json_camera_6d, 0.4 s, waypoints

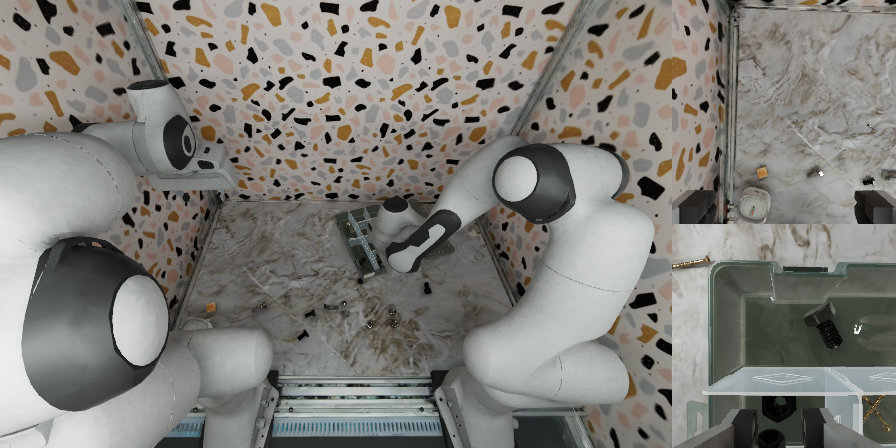R 162 126 999, -2 64 77, -33 -73 60, 25. L -345 -71 723, -1 65 76, 100 -2 3, 78. Camera 894, 1 -65 -76
{"right": {"position": [0.162, 0.126, 0.999], "rotation": [-0.943, 0.242, -0.228, -0.332, -0.728, 0.600], "gripper": 0.025}, "left": {"position": [-0.345, -0.071, 0.723], "rotation": [-0.032, -0.760, 0.649, 0.999, -0.018, 0.028], "gripper": 0.078}}

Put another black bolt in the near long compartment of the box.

{"right": {"position": [0.136, 0.115, 0.952], "rotation": [-0.942, 0.246, -0.228, -0.335, -0.723, 0.605], "gripper": 0.026}, "left": {"position": [-0.345, -0.071, 0.723], "rotation": [-0.031, -0.760, 0.650, 0.999, -0.018, 0.027], "gripper": 0.078}}
